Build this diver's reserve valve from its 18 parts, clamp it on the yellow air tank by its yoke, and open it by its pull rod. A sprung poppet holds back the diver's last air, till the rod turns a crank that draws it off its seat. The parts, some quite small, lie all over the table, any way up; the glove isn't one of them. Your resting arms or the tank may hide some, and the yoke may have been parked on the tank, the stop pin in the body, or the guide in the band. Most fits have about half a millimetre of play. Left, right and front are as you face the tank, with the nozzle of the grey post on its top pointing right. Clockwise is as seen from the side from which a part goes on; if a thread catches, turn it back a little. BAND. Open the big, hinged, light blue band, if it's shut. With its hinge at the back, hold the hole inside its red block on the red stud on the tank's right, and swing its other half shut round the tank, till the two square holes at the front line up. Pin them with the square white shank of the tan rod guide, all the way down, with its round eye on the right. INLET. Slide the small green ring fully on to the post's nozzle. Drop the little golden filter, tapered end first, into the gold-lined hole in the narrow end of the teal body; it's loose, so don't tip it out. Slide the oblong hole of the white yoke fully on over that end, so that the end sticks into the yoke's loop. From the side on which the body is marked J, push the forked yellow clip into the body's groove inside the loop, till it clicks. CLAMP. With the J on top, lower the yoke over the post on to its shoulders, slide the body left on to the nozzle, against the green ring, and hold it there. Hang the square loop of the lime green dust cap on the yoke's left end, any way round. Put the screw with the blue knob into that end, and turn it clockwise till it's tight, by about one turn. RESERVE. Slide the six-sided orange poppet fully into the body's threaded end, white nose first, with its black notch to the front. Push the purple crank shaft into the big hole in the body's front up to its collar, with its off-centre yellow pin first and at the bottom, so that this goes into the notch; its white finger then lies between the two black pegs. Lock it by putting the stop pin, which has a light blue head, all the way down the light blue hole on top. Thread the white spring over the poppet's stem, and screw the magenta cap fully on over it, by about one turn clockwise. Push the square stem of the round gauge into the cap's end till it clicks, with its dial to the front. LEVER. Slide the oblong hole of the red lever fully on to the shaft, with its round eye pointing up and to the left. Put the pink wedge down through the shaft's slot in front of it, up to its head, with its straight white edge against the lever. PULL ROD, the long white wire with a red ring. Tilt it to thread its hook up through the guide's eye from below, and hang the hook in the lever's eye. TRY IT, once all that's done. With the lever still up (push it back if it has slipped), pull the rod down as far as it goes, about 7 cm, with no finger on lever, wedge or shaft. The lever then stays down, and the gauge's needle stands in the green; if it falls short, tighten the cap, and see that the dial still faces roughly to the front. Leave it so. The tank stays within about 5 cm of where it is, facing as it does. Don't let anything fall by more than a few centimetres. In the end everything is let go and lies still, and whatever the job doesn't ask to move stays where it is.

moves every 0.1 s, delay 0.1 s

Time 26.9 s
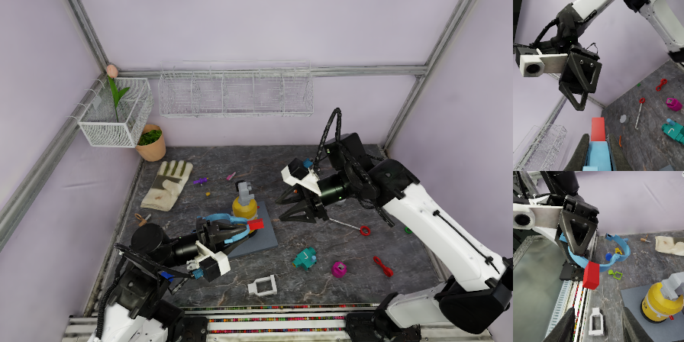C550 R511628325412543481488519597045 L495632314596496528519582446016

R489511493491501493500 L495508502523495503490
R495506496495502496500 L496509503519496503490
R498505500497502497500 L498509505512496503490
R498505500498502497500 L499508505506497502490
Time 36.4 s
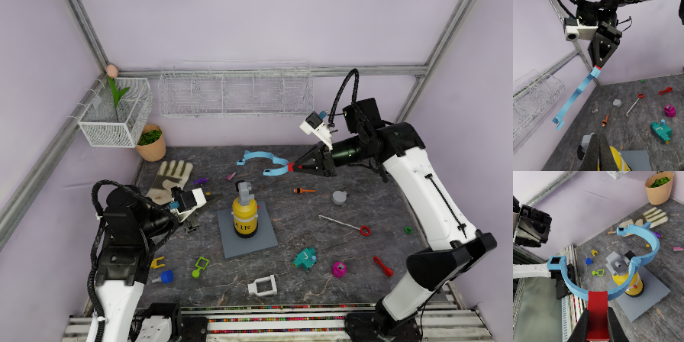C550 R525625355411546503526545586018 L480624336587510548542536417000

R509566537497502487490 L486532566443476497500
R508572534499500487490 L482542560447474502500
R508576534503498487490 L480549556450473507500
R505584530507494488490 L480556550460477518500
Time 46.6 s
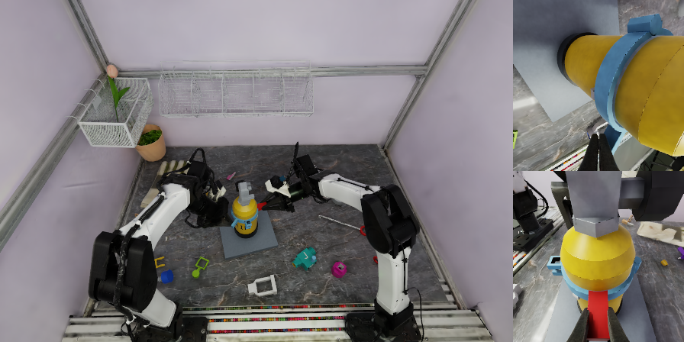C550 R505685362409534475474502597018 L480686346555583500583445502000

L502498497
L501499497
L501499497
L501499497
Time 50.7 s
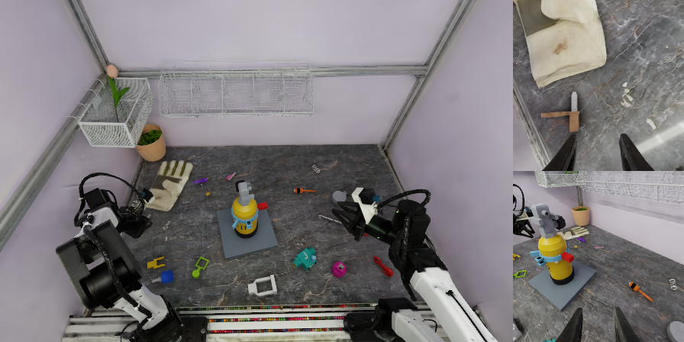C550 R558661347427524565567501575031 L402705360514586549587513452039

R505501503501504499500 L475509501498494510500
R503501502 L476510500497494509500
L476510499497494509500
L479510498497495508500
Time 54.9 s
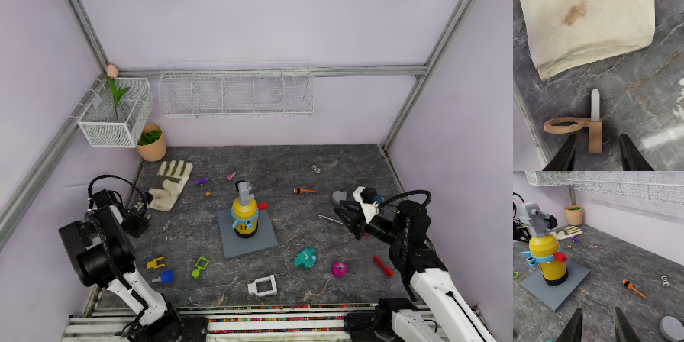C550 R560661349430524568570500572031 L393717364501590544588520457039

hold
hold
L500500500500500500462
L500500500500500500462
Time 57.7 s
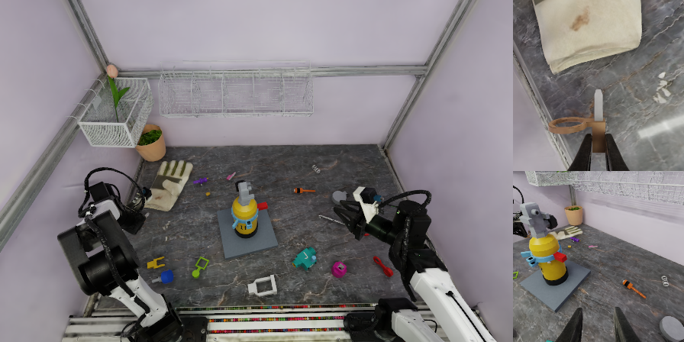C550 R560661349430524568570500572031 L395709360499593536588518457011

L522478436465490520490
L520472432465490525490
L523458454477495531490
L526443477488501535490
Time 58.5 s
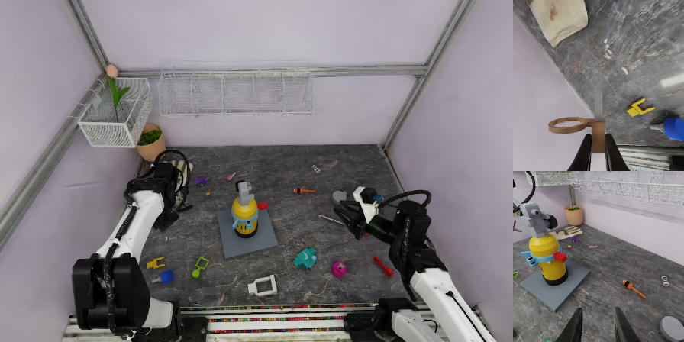C550 R560661349430524568570500572031 L421681348454587518569548445011

L530424491522510526490
L532424490525512522490
L543440486520523518490
L553456484514532516490
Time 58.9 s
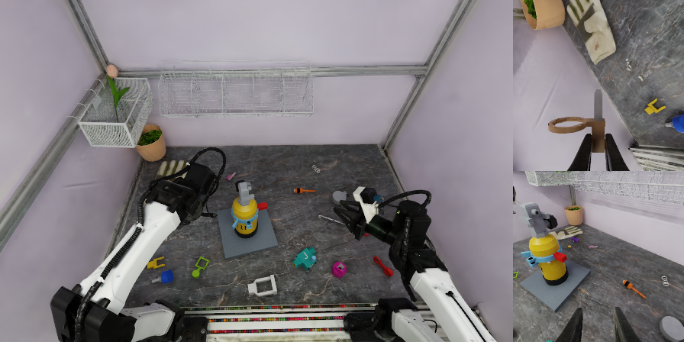C550 R560661349430524568570500572031 L438658347446569548546572448011

L558484483501541518490
L559504485492546522490
L546516491487544533490
L538517498488541541490
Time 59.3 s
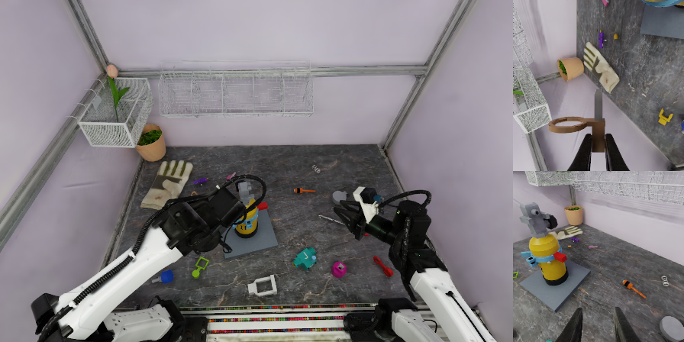C550 R560661349430524568570500572031 L459652341467563571508577436011

L531516504490537545490
L528516508491535549490
L523516509493530546490
L519513508494527542490
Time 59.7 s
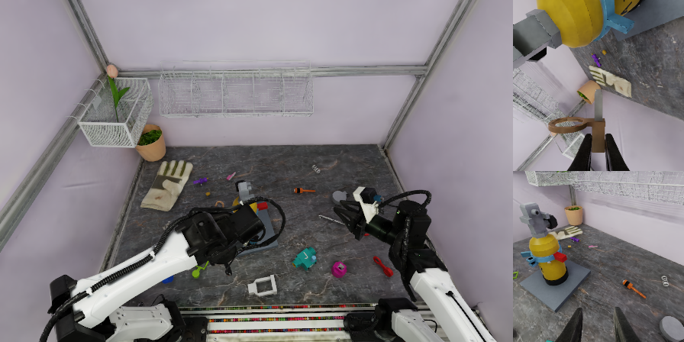C550 R560661349430524568570500572031 L470658339473561574454559434011

L517511507496523537490
L517509507498521534490
L523507510500519530490
L529505513501518527490
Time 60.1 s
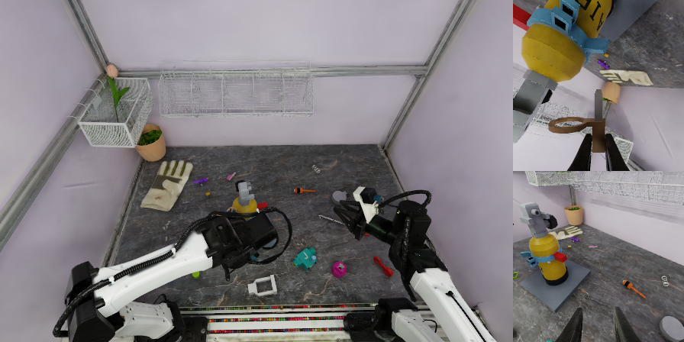C550 R560661349430524568570500572031 L477662340473558577423535447011

L532506515502517525490
L533505515503515522490
L530504514503513520490
L528504512503512519490
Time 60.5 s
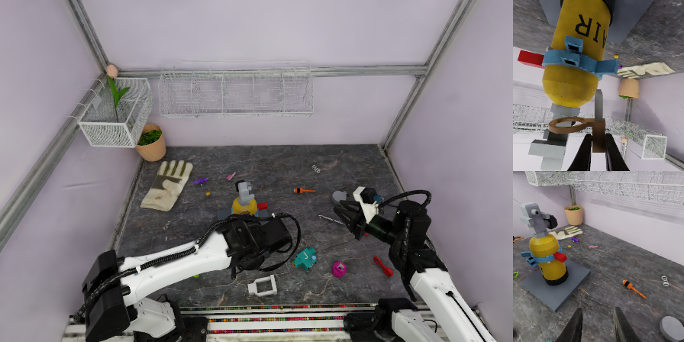C550 R560661349430524568570500572031 L486666343475555580409516461011

L523504510503510518490
L520505508503509517490
L513501507504506512490
L507498506504503509490
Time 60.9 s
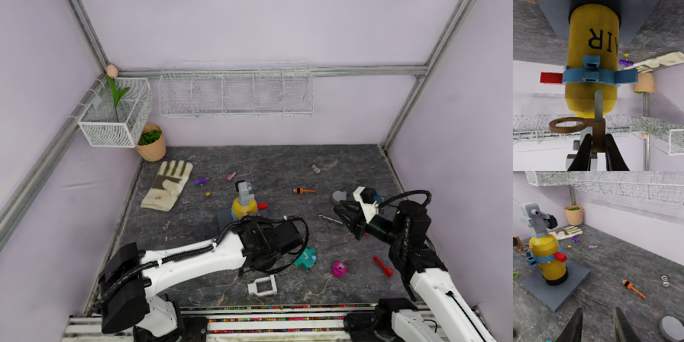C550 R560661349430524568570500572031 L493669344477553582404503472011

L503496505504501506490
L501497505504500505490
L501498505504500505490
L501498504504500505490
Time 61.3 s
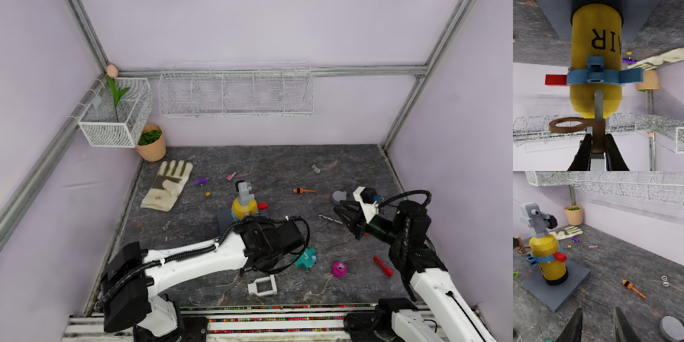C550 R560661349430524568570500572031 L495669345478552582403500474011

L500499503503499504490
L500499502502499503490
L500498501
hold
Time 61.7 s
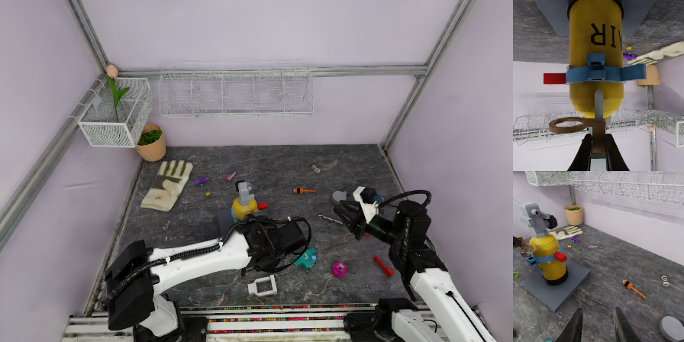C550 R560661349430524568570500572031 L495669346476549584404498474011

hold
L499501499
hold
hold
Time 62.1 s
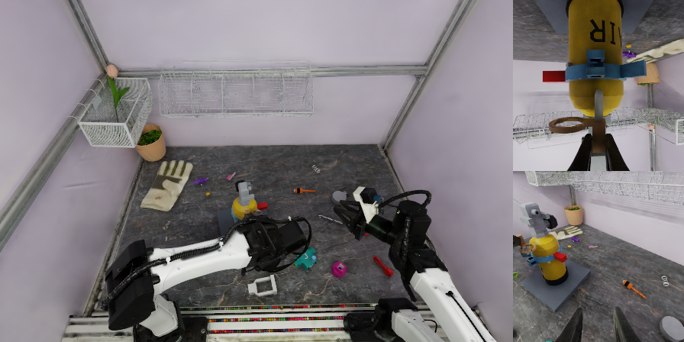C550 R560661349430524568570500572031 L495668346475548584404497473011

hold
hold
L501503500501501499490
L501505501
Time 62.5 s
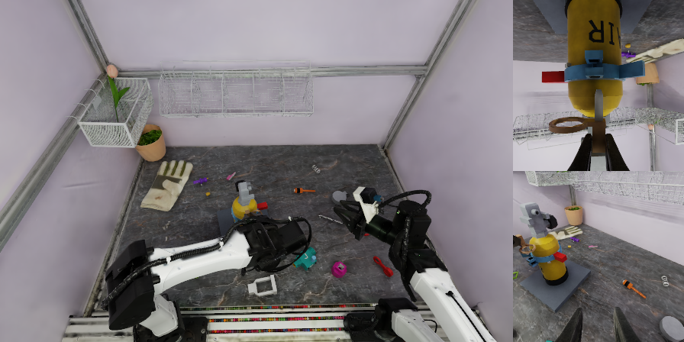C550 R560661349430524568570500572031 L495668346475548584404497473011

L502508501502502499490
L501510500502503499490
L500507500501503499490
hold
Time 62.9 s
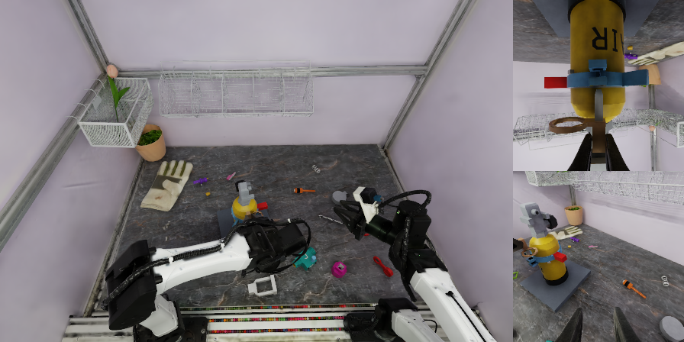C550 R560661349430524568570500572031 L495671346476548584403497474011

L500497501502501498490
L499497500
L498497500
L497497499
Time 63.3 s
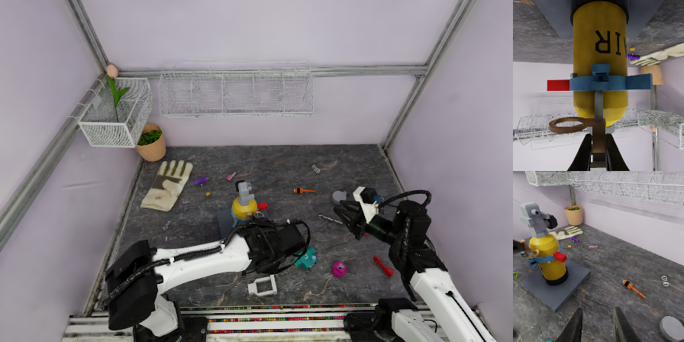C550 R560661349430524568570500572031 L496672346478548585403498475011

L498498499
hold
hold
hold
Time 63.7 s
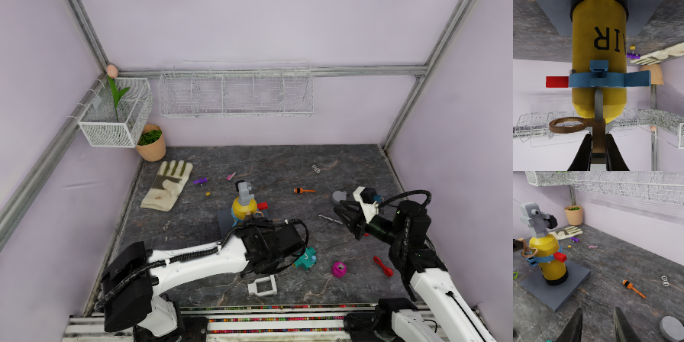C550 R560661349430524568570500572031 L495671346478547586403499476011

L499502501499499500490
L497504501498499499490
L498506501
L498507501
L500509500
L500511501
L500509501
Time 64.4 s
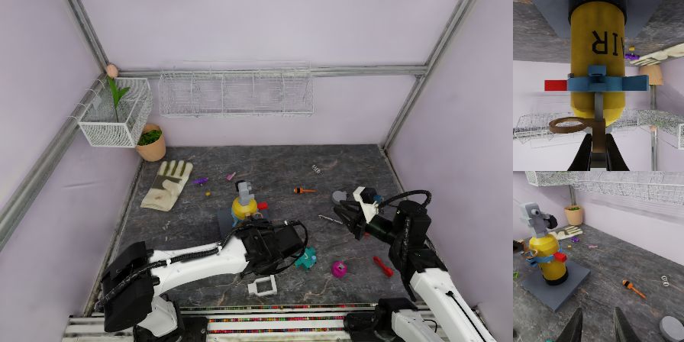C550 R560661348430524568570500572031 L495672346478547586403499476011

L501510501
L501511501
L500512501
L500513501
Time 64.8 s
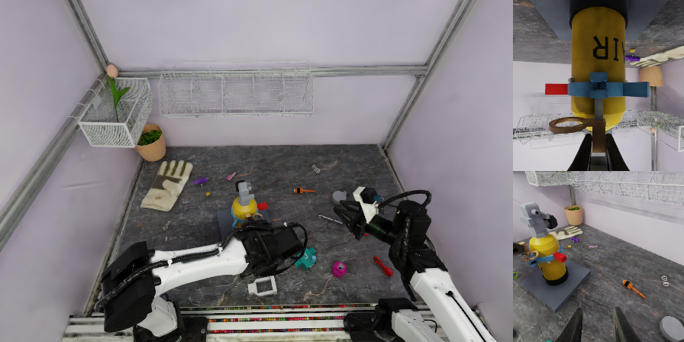C550 R560661348430524568570500572031 L495674345478547586403499476011

L501513502
L501513502
L501514502
L501516502
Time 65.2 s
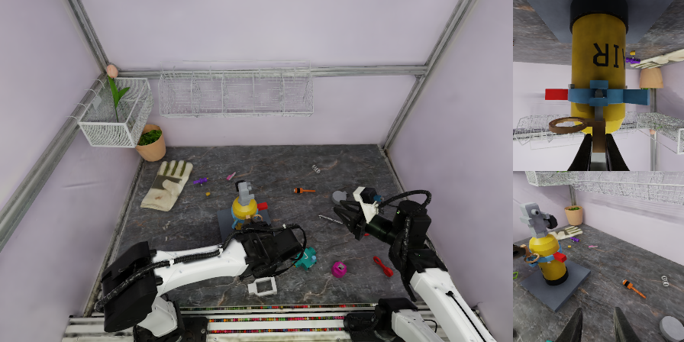C550 R560661348430524568570500572031 L495675345479547586403501476011

L501515502
L501513502
L501511502
L500510502
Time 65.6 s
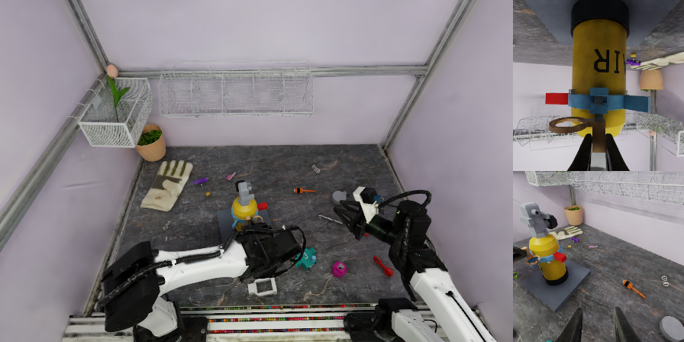C550 R560661348430524568570500572031 L495677345479547586403501476011

L500510502497499501490
L500509501
L500506501
L500502501
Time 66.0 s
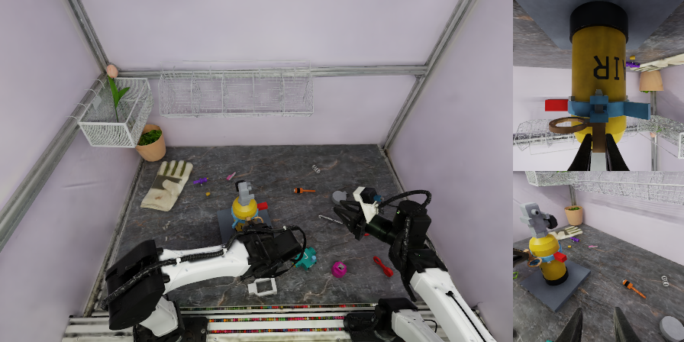C550 R560661348430524568570500572031 L495679346478548585403500476011

hold
hold
R507505507497503495523 L500502500499499499515
R515510515494507490523 L500502500499500500515
R532518528489513482511 L501493489499499500513
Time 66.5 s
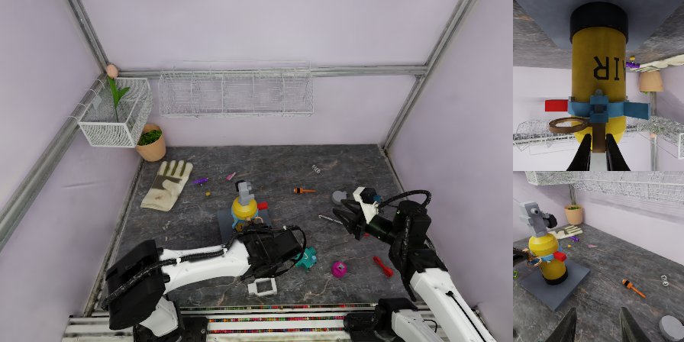C550 R560661349431525568570500571048 L495680346478548585403500475018

R546525537484518475500 L503480476
R561535538479519468500 L505476475500497491500
R570542534474518463500 L504480479499494484500
R577546523471514460500 L497486488497489476500
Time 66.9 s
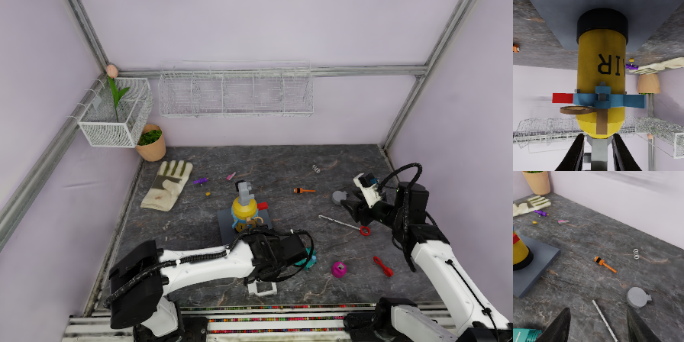C550 R574669362452551572581494559054 L497676341479551584404504473025

R579547514468510458500 L497487493496486469500
R581548500463504459500 L497485495495484463500
R582548490459500461500 L498482496494482459500
R583546479455495464500 L500482496493481456500
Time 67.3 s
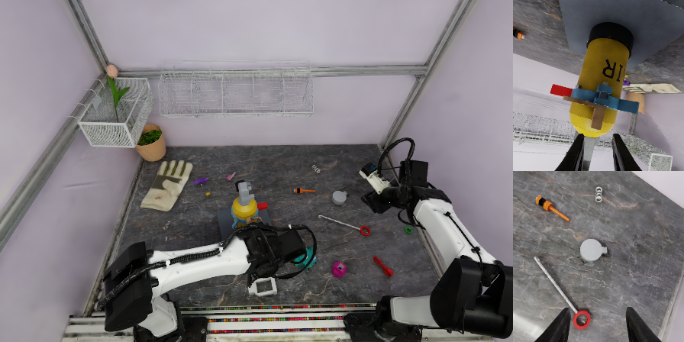C550 R599681371486582555582479553054 L496675340482560578413527459025

R581544470452490467500 L504482496492480454500
R576541463450486472500 L504482496490479453500
R573537459450484476500 L504481497489477452500
R560533461457486483500 L500483497487476451500
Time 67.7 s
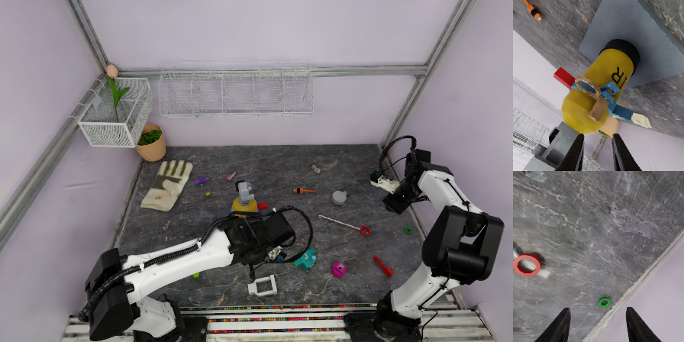C550 R624695368512598516573480566054 L494672341493572569442553438025

R548529466464488488500 L498486496485475450500
R533524471473491493500 L497484497485475449500
R523521475479493496500 L498484498486476450500
R512512481485495498500 L499485499487480455500
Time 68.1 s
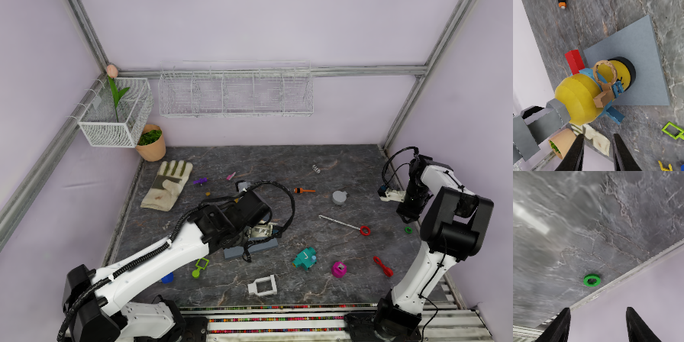C550 R639706362524596488565493576054 L489668342509581558491559420025

R506506485489496499500 L500485499489484459500
R501501489492497500500 L501483500491487459500
R500501490493498500500 L502480501492489458500
R499501490493498501500 L494475504494489452500
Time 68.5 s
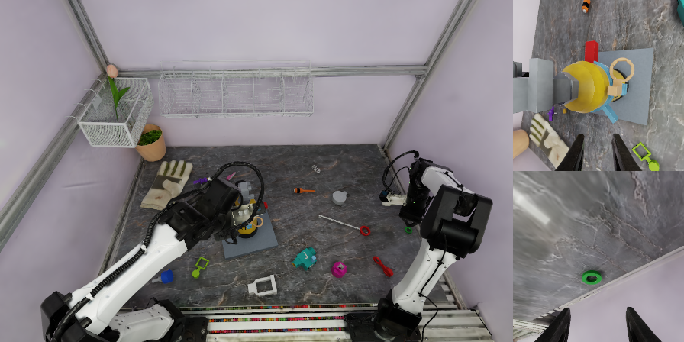C550 R642708360526595484563496578054 L483667343527581552531544416025

R499501490493499501500 L488469507496489446500
R499501491494499501500 L469470505504490445500
R499501493495499501500 L459470503511492446500
R499501495497500501500 L452482496518493457500
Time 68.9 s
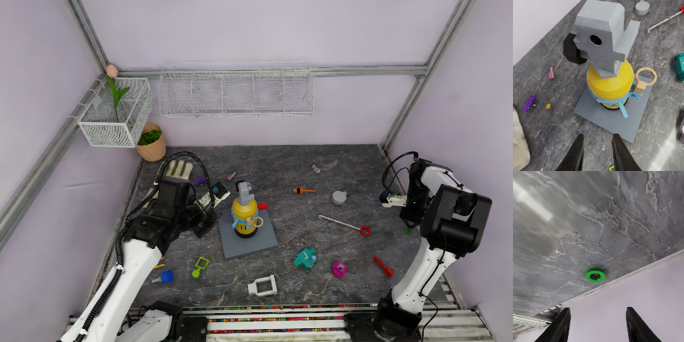C550 R642708359526595481562499578054 L469665347548566558567515427025

R499500498 L452490492522495468500
L468494489521499480500
L481492490519502488500
L500486493517508495500
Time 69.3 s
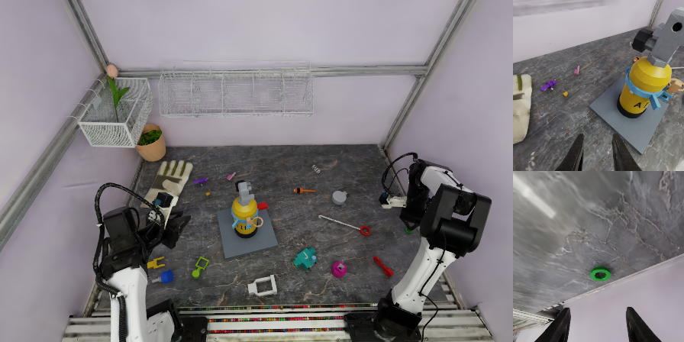C550 R642708358525594478562502579054 L447669345551542575584495446025

L507485496514509500500
L509486498511508502500
L509489498509506503500
L507491499508505503500
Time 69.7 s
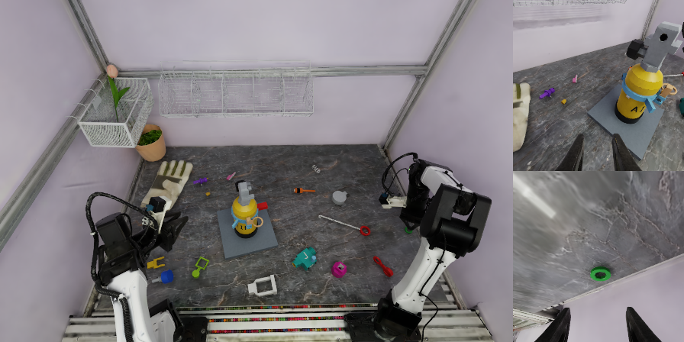C550 R642708358525594478562502579054 L447667344555534576582494443025

L506492499508504503500
L505494499506504503500
L504497499504502502500
L502498500
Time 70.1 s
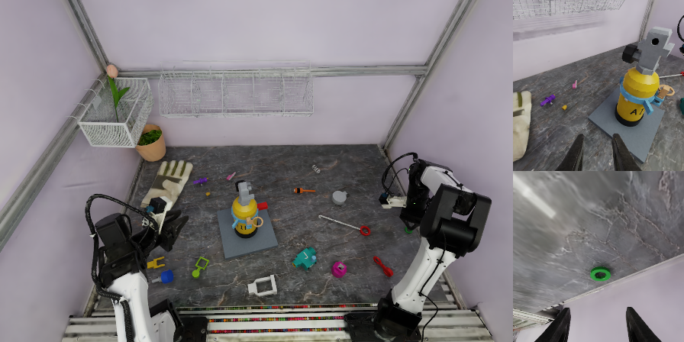C550 R642708358525594478562502579054 L448665344557530577581499441025

hold
hold
hold
hold
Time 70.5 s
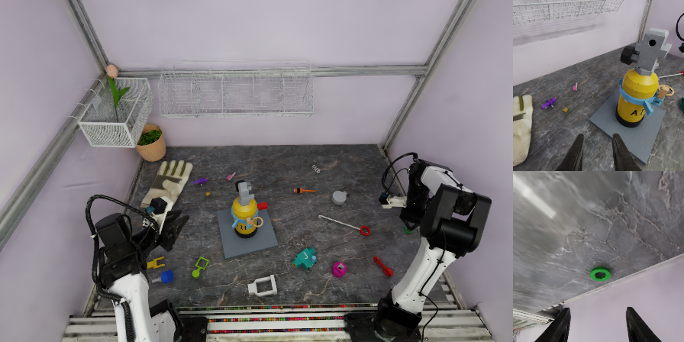C550 R642708358525594478562501578054 L448664344557529577580502440025

R502507501501502501500
R503515501501505502500
R503520501501505502500
R503521501502504502500
R501516501502502501500
R499514499
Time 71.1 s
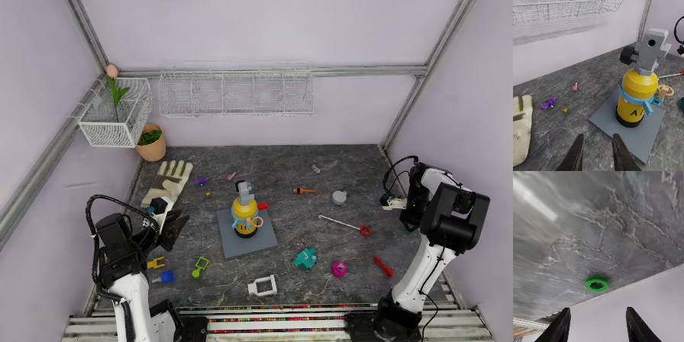C550 R644712358524595477566502575054 L448664344557529577580502440025

R498514498
R498515497
R498515496
R498515495
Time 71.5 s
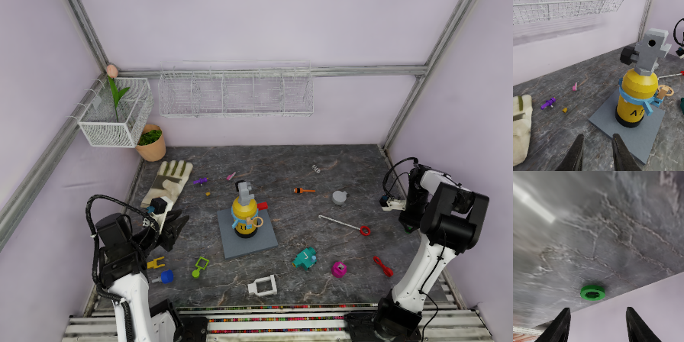C550 R644715358524595478566501575054 L448664344557529577580501440025

R498515495
R498512496
R497509497
R497506497
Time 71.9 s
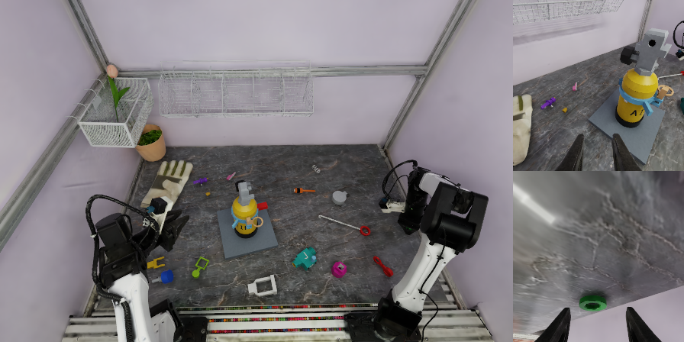C550 R645718358524595478566500575054 L448664344557529577580501440025

R497506496
R496505496
R496505496
R497504496
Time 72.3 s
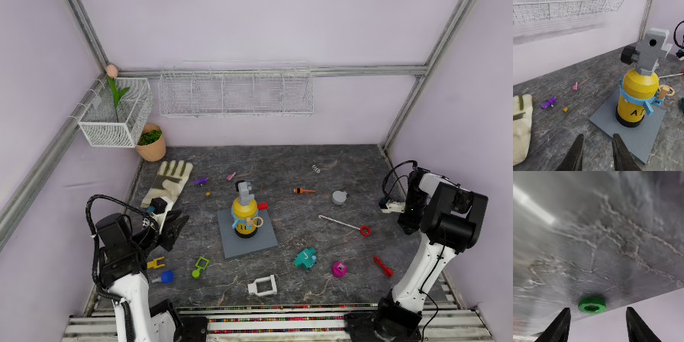C550 R644718358524595479567500575054 L448664344557530577580501440025

R498503498
hold
hold
hold
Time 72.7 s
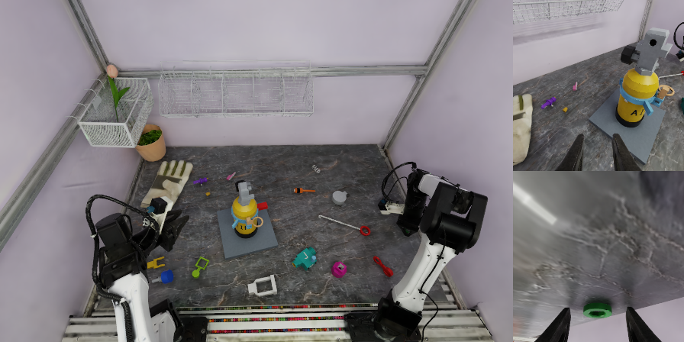C550 R644719357523595478567501575054 L448665344557530577580501440025

hold
R500500500500500500460
R500500500500500500460
R500500500500500500466
R500500500500500500476
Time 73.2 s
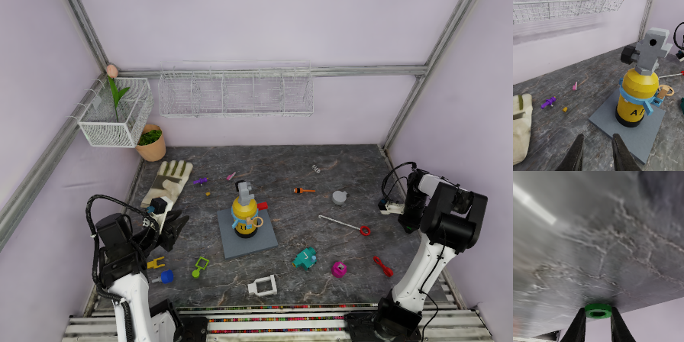C550 R644719357523595478566501575025 L448665344557530577580501440025

R500500500500500500476
R500500500500500500476
R499489499
R499478499
R499472499
R500466501
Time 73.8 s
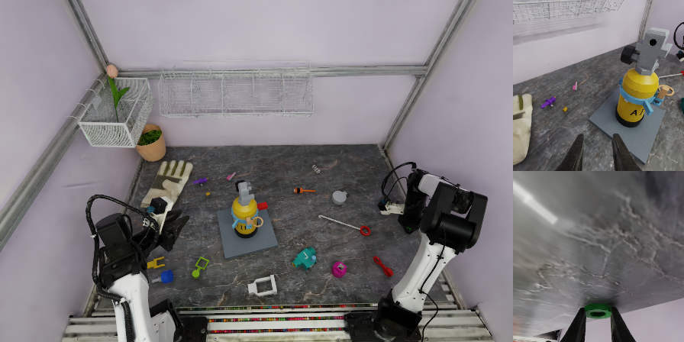C550 R643719356522595477566503575025 L448665344557530577580501440025

R501469504
R501473504503500499490
R501479502
R501482502
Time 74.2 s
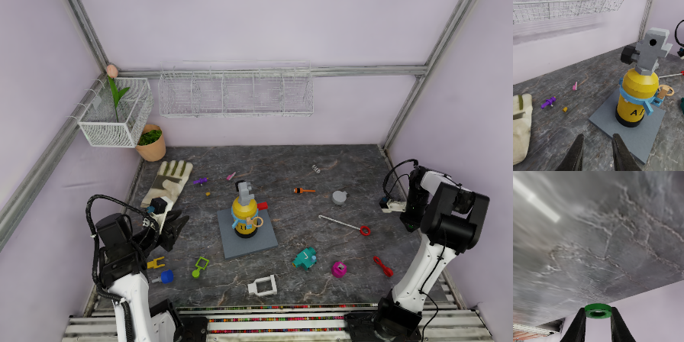C550 R643715356521595476566504575025 L448665344557530577580501440025

R502482504503500498490
R502482504503500498490
R502483504503500498490
R502489503
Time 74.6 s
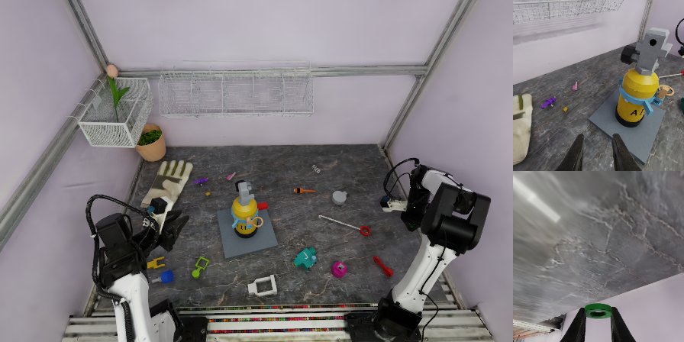C550 R643713357522595477566503575025 L448665344557530577580501440025

R501496501
hold
R500502499
R500502500
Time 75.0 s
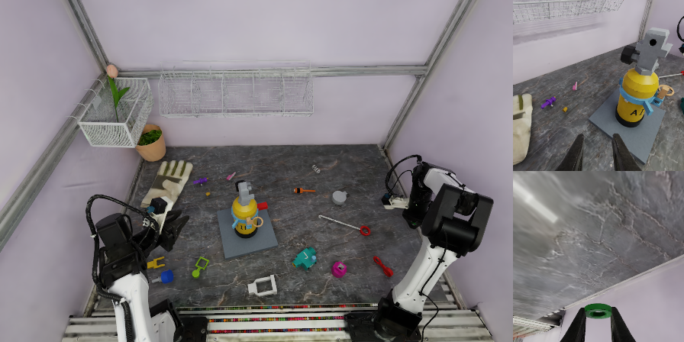C550 R644710357522595478566501575025 L448665344557530577580501440025

R500502500
R500502500
R500502500
R500502500
R500502500
R500502500
R500502500
R500502500
R500502500
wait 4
R494496514505497501490
R488491527509493502490
R480491541516490503490
R471493552521487505490
R459491565529483508490
R451486576535480509490
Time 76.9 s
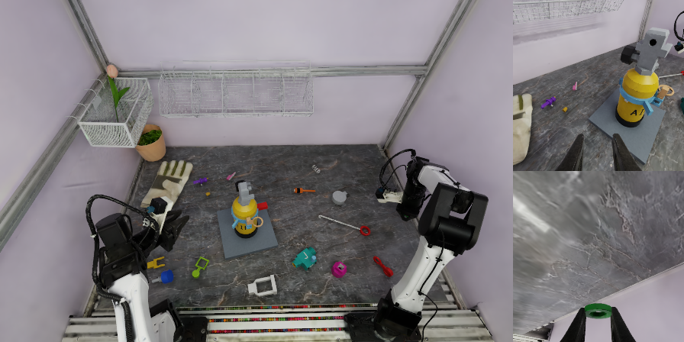C550 R638710367520598492559495580025 L448665344557530577580501440025

R440479580539476511490
R433473581541474511490
R427467576541472512490
R423463572541471512490
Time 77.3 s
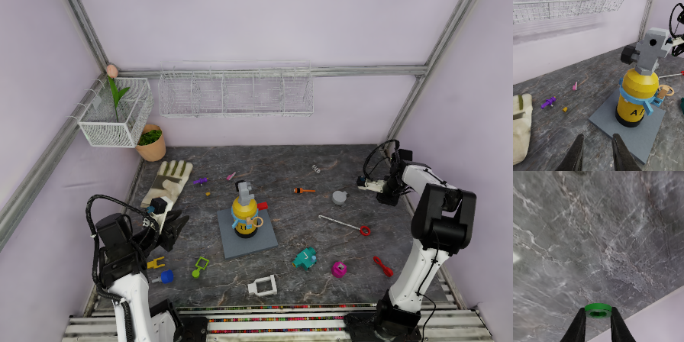C550 R620709387508597524542475587025 L448665344557530577580501440025

R419456563541469512490
R415450557542468512490
R411443545542467512490
R409437538543466513490
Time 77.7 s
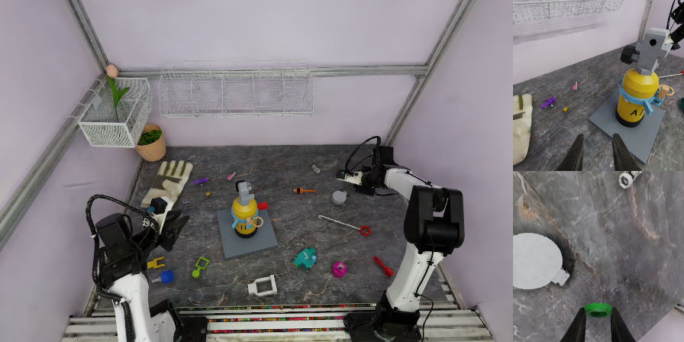C550 R596704403485584552521451585025 L448665344557530577580501440025

R408432525543465513490
R407428515543465513490
R408426501542464512490
R409423491543464512490
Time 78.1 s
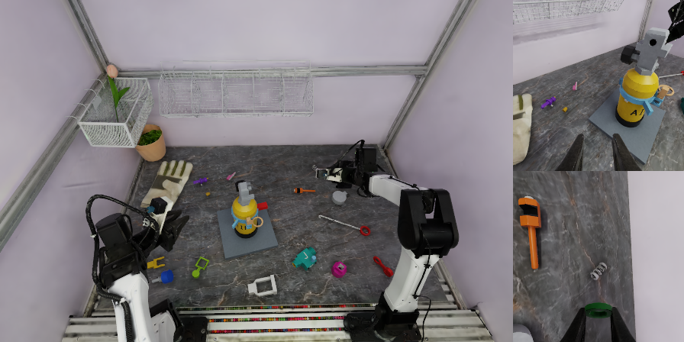C550 R568694409456561565503428569025 L448665344557530577580501440025

R413422478543463512490
R417423468542463512490
R422425457542464511490
R425427448542464511490
